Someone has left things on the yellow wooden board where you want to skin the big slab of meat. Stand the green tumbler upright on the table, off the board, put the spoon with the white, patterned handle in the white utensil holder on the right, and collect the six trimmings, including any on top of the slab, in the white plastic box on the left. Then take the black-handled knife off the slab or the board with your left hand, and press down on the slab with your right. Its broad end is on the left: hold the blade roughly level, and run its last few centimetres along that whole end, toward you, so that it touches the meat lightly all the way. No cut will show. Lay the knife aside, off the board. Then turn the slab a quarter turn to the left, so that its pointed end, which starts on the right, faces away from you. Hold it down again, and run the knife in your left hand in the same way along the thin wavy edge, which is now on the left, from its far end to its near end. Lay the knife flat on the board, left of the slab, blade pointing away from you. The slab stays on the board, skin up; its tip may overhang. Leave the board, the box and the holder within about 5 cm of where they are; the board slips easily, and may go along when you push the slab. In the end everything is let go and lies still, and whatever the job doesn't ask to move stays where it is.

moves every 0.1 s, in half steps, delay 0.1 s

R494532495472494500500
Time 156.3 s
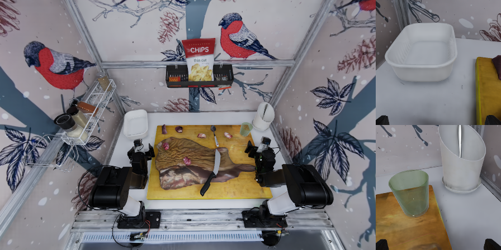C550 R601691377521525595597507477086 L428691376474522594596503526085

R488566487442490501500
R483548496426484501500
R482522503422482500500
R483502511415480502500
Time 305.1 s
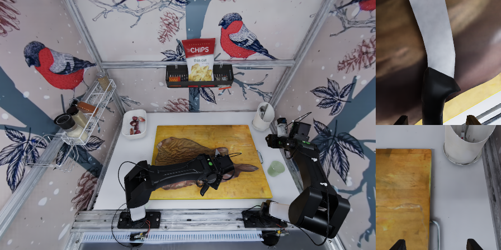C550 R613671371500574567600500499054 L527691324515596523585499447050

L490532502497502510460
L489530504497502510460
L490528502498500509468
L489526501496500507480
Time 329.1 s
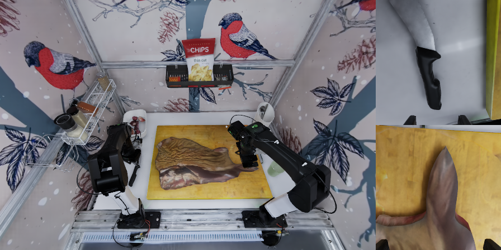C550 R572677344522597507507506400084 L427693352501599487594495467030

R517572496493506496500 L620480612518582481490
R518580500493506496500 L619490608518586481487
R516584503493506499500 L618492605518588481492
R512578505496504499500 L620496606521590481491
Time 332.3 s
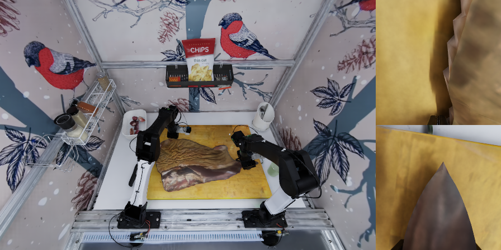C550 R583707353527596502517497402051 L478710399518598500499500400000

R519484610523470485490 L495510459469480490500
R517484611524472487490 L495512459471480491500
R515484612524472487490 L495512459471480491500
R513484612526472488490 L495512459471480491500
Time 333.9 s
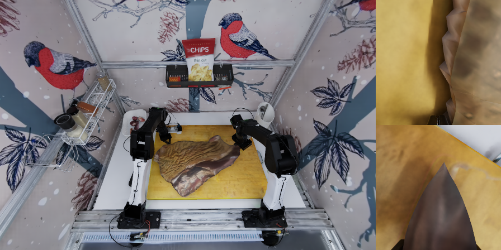C550 R583706385526596513553497415051 L467710389527594479532471410000

R490488570524492502490 L509504471484490494500
R482500527511502509490 L510502479488494495500
R475512492498508514490 L509502484493494496500
R477512493498508514490 L509502484493496496500
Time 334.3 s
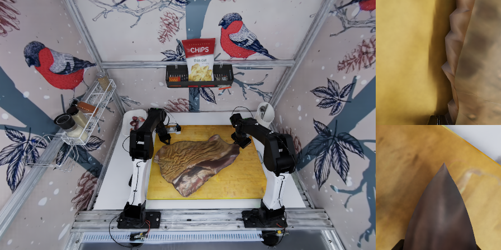C550 R582706386525596514554498416051 L467711389528593478534469411000

R477510493498508512490 L509502484493496496500
R479510498501508511490 L509502484490496497500
R481508497499508510490 L509502484490496497500
R481508497499508510490 L509502484490496497500
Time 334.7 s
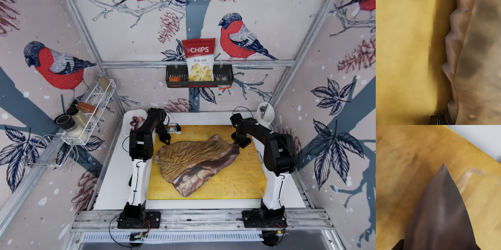C550 R582706386525596513554498416051 L467711389529593479534469411000

R481508497499508510490 L509502484490496497500
R483508499501508508490 L509502484491496498500
R483508499501508508490 L509502484491498498500
R483508499501508508490 L507502485493498496500
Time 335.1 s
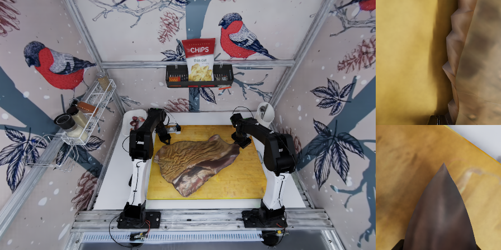C550 R582706386524596513553498416051 L467711389529593479536469412000

R483508499501508508490 L507502485493498496500
R483508499501506508490 L504502485493500496500
R483508499501506508490 L503502487493500499500
R483508499501506508490 L503502487494502500500
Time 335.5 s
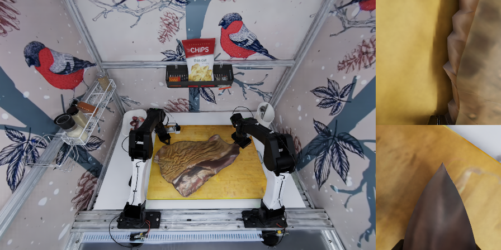C550 R582706386524596513553498415051 L467711389531593479537468413000

R483508499501506508490 L503502487494502500500
R483508499501506508490 L503502487494502500500
R483508499501506508490 L503502487494502500500
R483508499501504508490 L503502487494502500500
R483508499501504508490 L503502487494502500500
R483508499501504508490 L503502487494502500500
R483508499499504507490 L502502488494502500500
R497506513505504504490 L514502493497502500500
R509504526508506499490 L524502499498504499500
R514498543514502496490 L522502495
R518494557518498491490 L522502492496502499500
R519488574523492488490 L523502485491500498500
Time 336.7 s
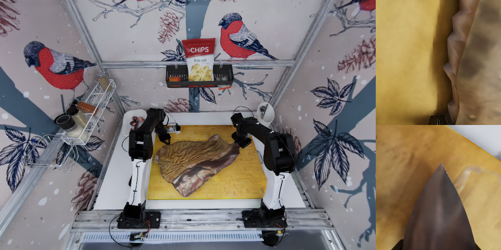C550 R582706386522597511551498414051 L467711389531593479537468413000

R523484590530488486490 L522502480488498498500
R527478604535484483490 L522500471484498497500
R530472617539482478490 L521500466483496496500
R522472629541476479490 L518500457478492495500
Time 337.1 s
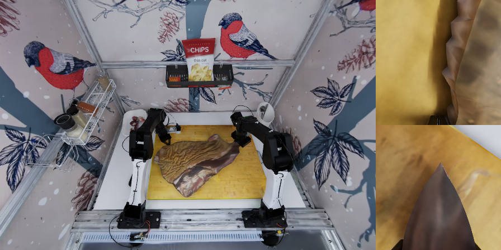C550 R582706388522597512554498416051 L468711387531592477539466415000

R518472640540474481490 L514498452475486495500
R512470644540472481490 L511498449471484497500
R500500500500500500490 L500500500500500500500
R500500500500500500490 L500500500500500500500
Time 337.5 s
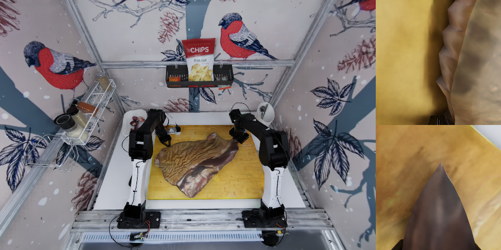C550 R580707395521597514561498421051 L468711384533590473542460418000

R505500494 L499500504
R510496498 L500500506
R510496498 L500500506
R510494519508502496490 L499500502499496502500
R509492539512500495490 L496500499496488502500
R511486556519498493490 L495500496493488502500
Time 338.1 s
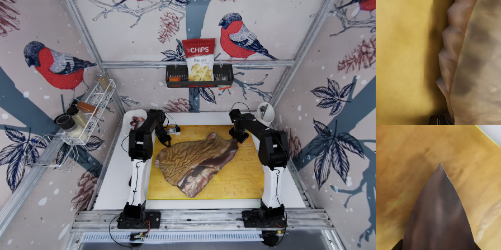C550 R580707395520597514562499421051 L468711384534590472543459420000

R510482571523494491490 L495500493493490502500
R512478588532488487490 L495500491493494502500
R513474605538486485490 L496500486494494500500
R513468621544482482490 L496500483493494502500
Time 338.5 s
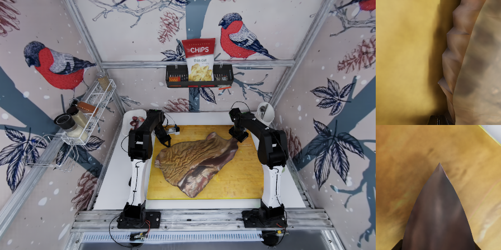C550 R580707396519597513562498422051 L468711383536589472547457423000

R515460638550478482490 L495500481490494502500
R507460647550476482490 L494498476486490504500
R499458653550472484490 L492498472483486504500
R489456656550470484490 L489498470481482505500
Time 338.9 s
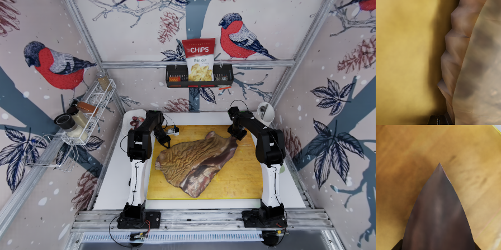C550 R577707402519597516569499427051 L468711380538587469551452428000

R486456653548472486490 L489498470482482506500
R482454649549472489490 L489496470482482506500
R479454647549472489490 L489496470482482509500
R500500500500500500490 L500500500500500500500
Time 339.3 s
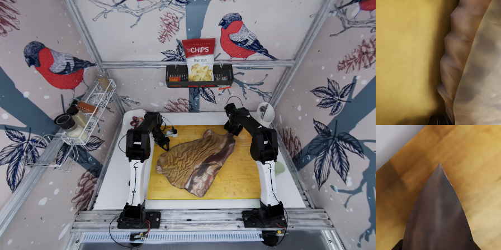C550 R573707410517597519576499435051 L467711376540584464556447437000

R500500500500500500490 L500500500500500500500
R505500497 L500500506
R508496499 L500500506
R510496501 L502500507
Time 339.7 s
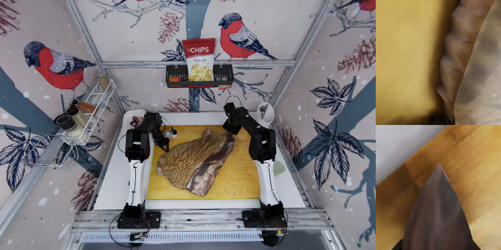C550 R572707411516597520577500437051 L467711375541583463558445439000

R503492521508500494490 L493488512507506498500
R498490540515498492490 L485476518511508496500
R495482556522494490490 L478456526519508495500
R490478570530490489490 L473440535526506493500
R488472586539486488490 L461426540535502496500
R482466602546482486490 L450410550545496499500
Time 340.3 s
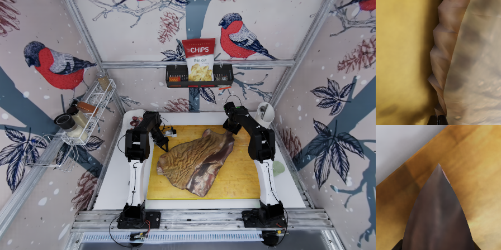C550 R572707412516597519577500436051 L466708374541583461555444438000

R475458620555478484490 L439418548546484510514
R469450633564474483490 L432436540540472521510
R458446637567472483490 L413472513535462530522
R448444639567470483490 L393498496536454535513
